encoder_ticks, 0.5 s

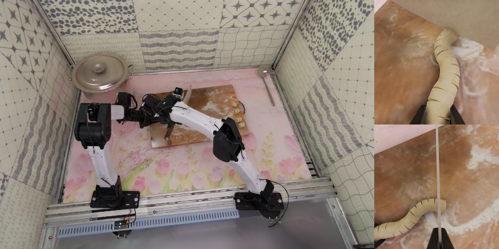R joints 57 136 130 -75 41 72, 361 47 124, 60 -26 -76, -34 -94 6, 3. L joints -1 116 60 -11 57 62, 389 155 34, 21 -85 -48, -97 -25 1, 25. Camera -185 20 944, 51 -1 -86, 1 -100 2
2692,3595,3525,1196,2515,2869,3,2037,3363,2735,1926,2695,2750,25

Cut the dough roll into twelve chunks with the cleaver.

2693,3584,3503,1224,2506,2867,0,2037,3363,2735,1926,2695,2750,25
